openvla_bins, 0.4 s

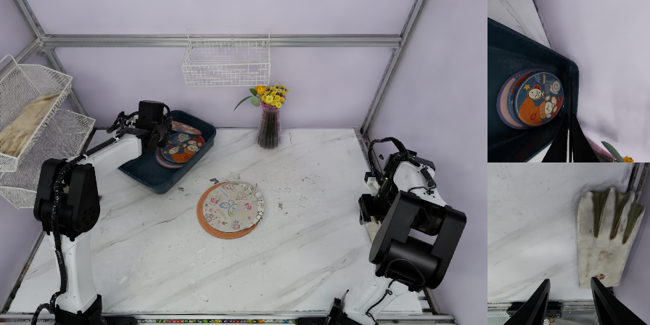R 369 167 812, 0 65 76, 100 1 0, 55. L -271 -123 964, -5 -27 96, 31 -92 -24, 2. Camera 824, 0 -64 -76

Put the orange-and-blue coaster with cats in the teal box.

132 128 129 128 127 128 154 128 147 150 129 129 129 0
